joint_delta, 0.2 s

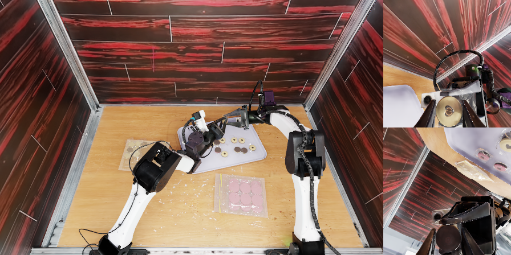R joints 3 137 112 -31 -76 92, 510 -100 159, 5 98 -21, -85 -7 -53, 29. L joints -37 141 81 72 3 -56, 505 -83 162, 75 -63 20, -49 -33 81, 29. Camera -126 52 899, 63 0 -78, 0 -100 0

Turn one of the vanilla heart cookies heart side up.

R500500500500501500499 L500500500500500500497
